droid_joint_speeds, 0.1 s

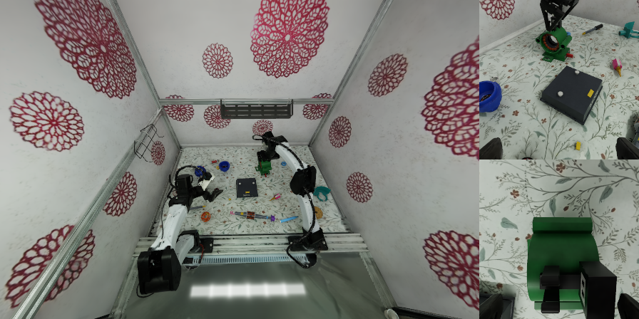R joints 20 135 134 -73 2 9, 495 -131 137, 32 5 -94, 18 -98 0, 93. L joints 4 56 33 -16 53 32, 263 188 188, 53 -76 -37, -83 -56 -1, 93. Camera -137 65 878, 65 -1 -76, -2 -100 0

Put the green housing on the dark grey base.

[0.01, 0.05, -0.09, 0.16, 0.01, 0.01, 0.00, 0.00, 0.00, 0.00, 0.00, 0.00, 0.00, 0.00]
